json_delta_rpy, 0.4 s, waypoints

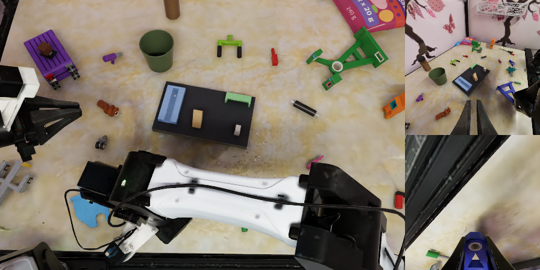R 114 87 51, 0 -4 -100, 71 70 -3, 30. L 251 231 236, 44 -85 -30, -89 -46 0, 9. Camera -2 12 712, 41 1 -91, 1 -100 -1

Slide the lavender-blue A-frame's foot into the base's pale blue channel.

{"right": {"position": {"x": 0.3, "y": 2.4, "z": 14.3}, "rotation": {"roll": 1.6, "pitch": -0.7, "yaw": 0.0}, "grip": 0.00}, "left": {"position": {"x": -0.2, "y": -0.2, "z": 0.0}, "grip": 0.09}}
